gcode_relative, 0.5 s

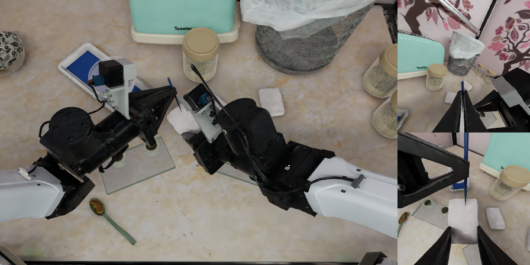R 278 -5 121, 57 57 -59, 71 -70 0, 44. L 319 47 185, 69 -72 0, -67 -64 38, 2. Camera -2 1 695, 43 -2 -90, 2 -100 3

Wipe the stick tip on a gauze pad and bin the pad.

T1 G91 G1 X0.0 Y0.0 Z0.0 A0.0 B0.0 C0.0 S33.2
T2 G91 G1 X1.8 Y2.2 Z1.1 A0.0 B0.0 C0.0 S0.0
